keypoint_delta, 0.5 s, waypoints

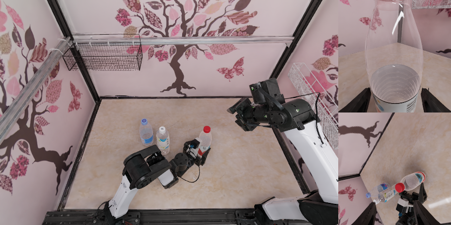R 248 525 436, -26 76 60, 59 62 -52, 56. L 157 770 444, 69 3 72, 72 -3 -69, 71. Camera 874, -1 76 65, 100 1 0

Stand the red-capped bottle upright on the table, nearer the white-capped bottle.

R500500500498498502503503497 L462491460516501486485501515
